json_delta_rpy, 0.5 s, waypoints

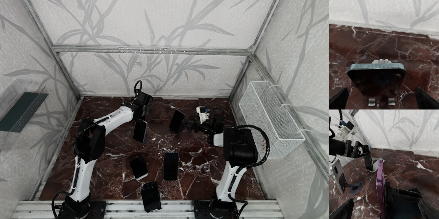R 442 -204 128, 60 79 -16, 69 -61 -40, 94. L 531 92 125, 71 14 -69, 17 -98 -2, 95. Camera -116 -47 886, 64 -2 -77, 0 -100 2

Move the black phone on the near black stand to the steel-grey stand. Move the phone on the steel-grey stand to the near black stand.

{"right": {"position": {"x": -129.3, "y": 20.6, "z": 41.7}, "rotation": {"roll": -13.9, "pitch": 8.9, "yaw": -6.2}, "grip": 1.00}, "left": {"position": {"x": -86.2, "y": -36.2, "z": 76.6}, "rotation": {"roll": -12.4, "pitch": 5.9, "yaw": -27.9}}}
